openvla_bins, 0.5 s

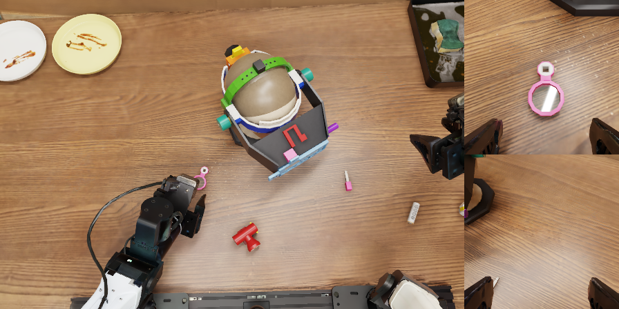R 363 -41 710, -33 -42 84, 89 -44 13, 65. L -95 89 863, 30 -50 81, 93 35 -14, 61. Camera 888, -3 -33 -94

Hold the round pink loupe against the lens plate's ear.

128 128 128 128 128 128 179 129 128 129 127 128 128 165
